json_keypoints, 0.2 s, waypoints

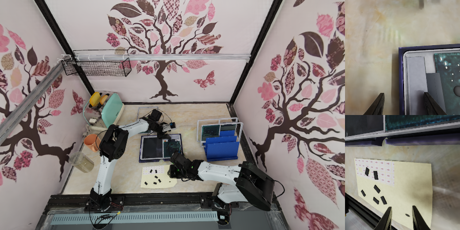R 138 -48 42, 16 51 -84, 9 -86 -51, 27. L 409 -40 38, 8 -64 -76, -100 -1 -10, 54. Camera -127 -62 892, 64 0 -77, -2 -100 -1
{"right": {"points": [118.8, -109.8, 142.9, 136.0, -27.9, 53.7, 140.1, -68.6, 29.7]}, "left": {"points": [399.6, 36.9, 129.5, 372.7, -40.7, 34.5, 446.1, -39.8, 41.7]}}

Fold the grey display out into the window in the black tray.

{"right": {"points": [118.7, -109.9, 142.8, 136.0, -27.8, 53.8, 140.2, -68.6, 29.7]}, "left": {"points": [404.5, 35.1, 126.7, 386.0, -43.4, 30.4, 459.3, -41.1, 43.2]}}
